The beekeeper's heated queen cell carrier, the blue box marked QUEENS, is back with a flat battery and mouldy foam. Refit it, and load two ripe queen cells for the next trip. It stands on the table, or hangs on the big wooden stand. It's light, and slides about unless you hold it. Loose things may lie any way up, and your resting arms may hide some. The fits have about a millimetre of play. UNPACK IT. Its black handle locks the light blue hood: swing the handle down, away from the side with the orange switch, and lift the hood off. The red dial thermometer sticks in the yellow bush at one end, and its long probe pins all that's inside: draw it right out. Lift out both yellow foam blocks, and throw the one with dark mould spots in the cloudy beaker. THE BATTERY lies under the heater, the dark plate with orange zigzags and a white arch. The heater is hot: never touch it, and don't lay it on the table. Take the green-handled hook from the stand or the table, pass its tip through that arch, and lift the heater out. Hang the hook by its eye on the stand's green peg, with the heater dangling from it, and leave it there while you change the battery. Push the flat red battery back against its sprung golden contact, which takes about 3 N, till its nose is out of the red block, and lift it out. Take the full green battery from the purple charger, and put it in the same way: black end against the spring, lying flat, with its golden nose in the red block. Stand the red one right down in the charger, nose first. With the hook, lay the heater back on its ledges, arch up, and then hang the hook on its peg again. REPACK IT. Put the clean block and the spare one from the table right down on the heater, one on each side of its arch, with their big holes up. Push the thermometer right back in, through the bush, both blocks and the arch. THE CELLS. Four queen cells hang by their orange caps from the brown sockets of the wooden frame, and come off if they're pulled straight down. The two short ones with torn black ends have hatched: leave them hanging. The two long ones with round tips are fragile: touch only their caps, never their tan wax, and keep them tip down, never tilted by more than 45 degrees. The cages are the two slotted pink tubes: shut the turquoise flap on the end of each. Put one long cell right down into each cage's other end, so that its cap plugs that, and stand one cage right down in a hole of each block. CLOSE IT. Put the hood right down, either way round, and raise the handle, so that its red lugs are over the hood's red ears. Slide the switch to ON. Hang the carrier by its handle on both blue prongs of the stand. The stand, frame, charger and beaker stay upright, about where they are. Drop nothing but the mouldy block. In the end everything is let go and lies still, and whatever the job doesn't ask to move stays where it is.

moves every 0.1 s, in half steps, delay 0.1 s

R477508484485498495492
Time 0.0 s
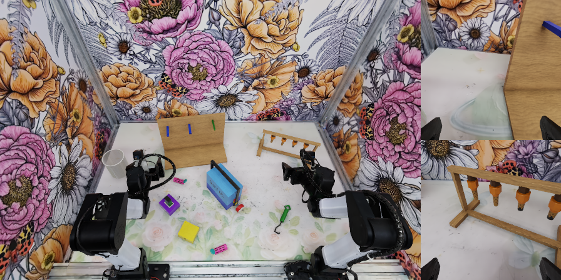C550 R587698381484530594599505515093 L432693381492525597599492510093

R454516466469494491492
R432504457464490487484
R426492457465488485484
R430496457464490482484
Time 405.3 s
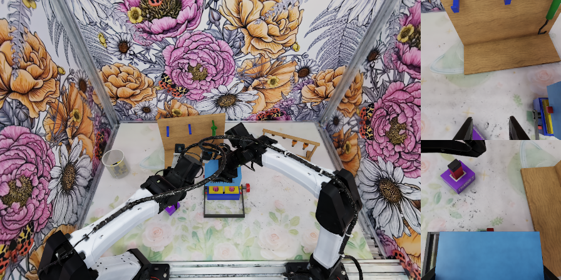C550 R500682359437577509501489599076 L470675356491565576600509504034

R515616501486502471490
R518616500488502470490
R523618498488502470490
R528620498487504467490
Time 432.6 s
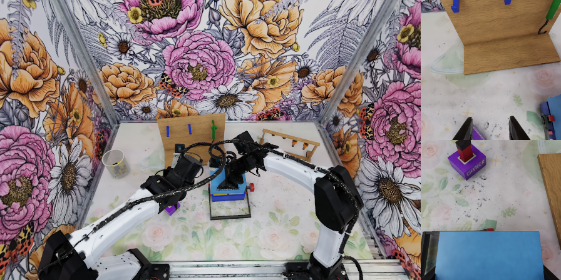C550 R505694357434575500495495600076 L470675356491565576600509504034

R512502488
R512502490
R511504492
R507504495
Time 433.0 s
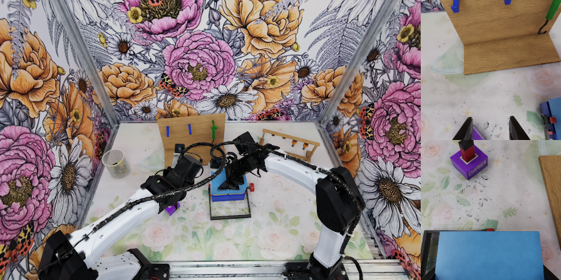C550 R506694355434575500494495600076 L470675356491565576600509504034

R501492503
R496490503
R496490503
R496490503
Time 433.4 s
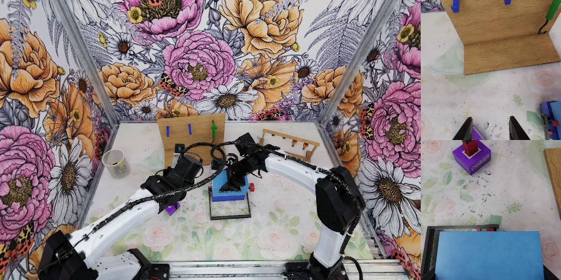C550 R507695355435576498494497600076 L470675356491565576600509504034

R496490503
R496490503
R496490503
R496492503
R496494503
R498494504
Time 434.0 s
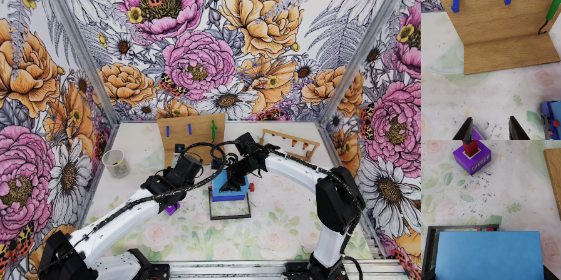C550 R507695355435576498494497600076 L470675356491565576600509504034

R497494505
R498494504
R498494504
R498496504
R498498504
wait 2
R497500505
R497502510
R498506508
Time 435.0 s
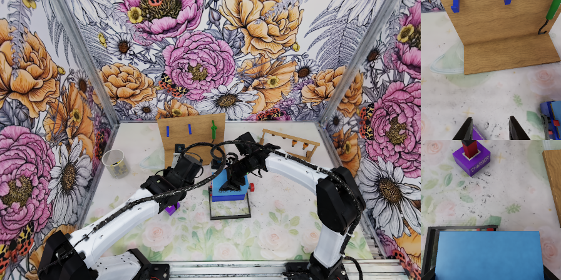C550 R507694355435576499494496600076 L470675356491565576600509504034

R497512505
R501520503
R503524499
R504524497
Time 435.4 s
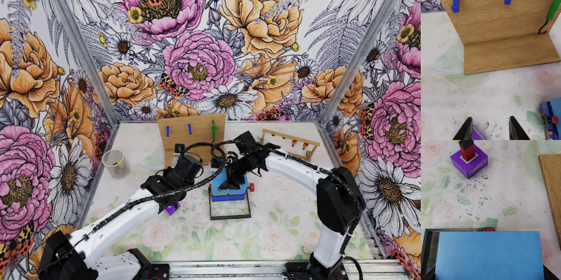C550 R506693356434575500494494600076 L470675356491565576600509504034

R504526496496500496490
R505528494494500495490
R505528494494500495490
R505528494494500495490
R505528494494500495490
R505526494494500495490
R505526494494500495490
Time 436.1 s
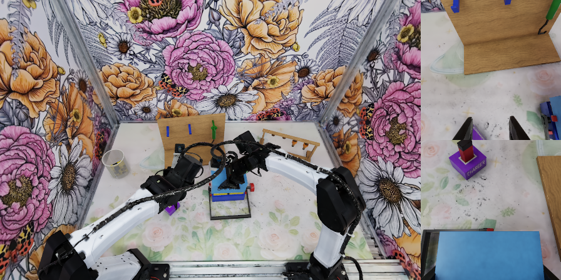C550 R506693356433575501494494600076 L470675356491565576600509504034

R504524496495500497490
R504518496
R501510498
hold
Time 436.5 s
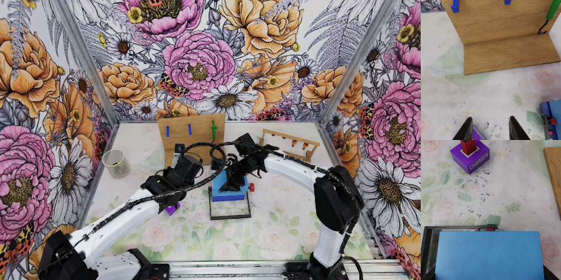C550 R507697355435576499494497600076 L470675356491565576600509504034

R498496504
R498496504
R499496502
R499496502
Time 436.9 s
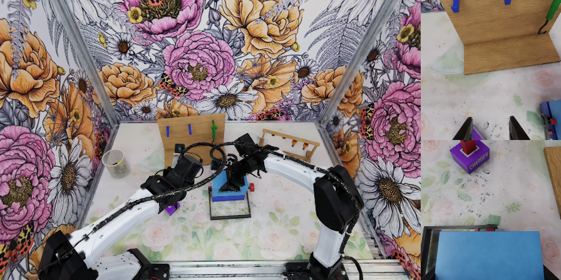C550 R507697355435576499494496600076 L470675356491565576600509504034

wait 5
R500502500
R500506500497500501490
R500510500496500498490
R501514498495500497490
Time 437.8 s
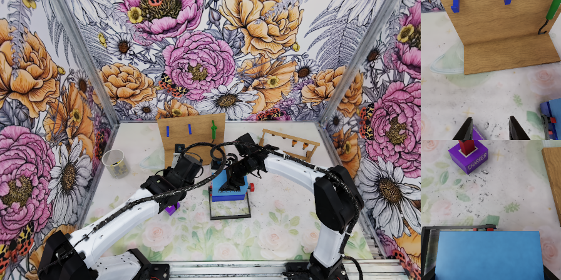C550 R507697356435576499494496600076 L470675356491565576600509504034

R498514499495500497490
R497512501495500497490
R497506501
R498504499
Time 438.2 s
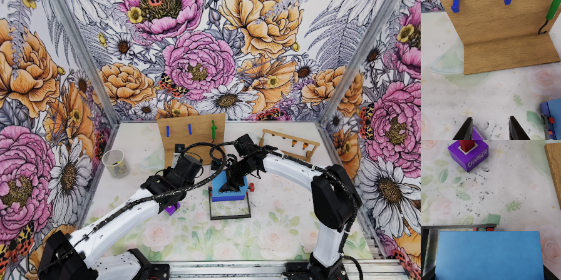C550 R507698356435576498494498600076 L470675356491565576600509504034

R498504499
R500504500
R500504500
hold
hold
